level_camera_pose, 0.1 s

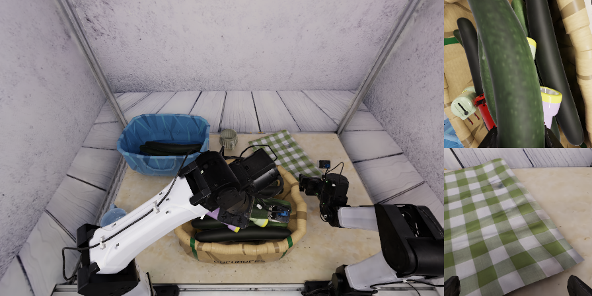R 377 723 474, 4 44 90, 100 1 -5, 88. L 50 503 235, 24 93 27, -28 33 -90, 34. Camera 803, 0 75 66, 100 1 0
R594681368504544590600501495088 L513626309524593527472533410034

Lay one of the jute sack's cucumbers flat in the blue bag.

L514622310530590531473539412027
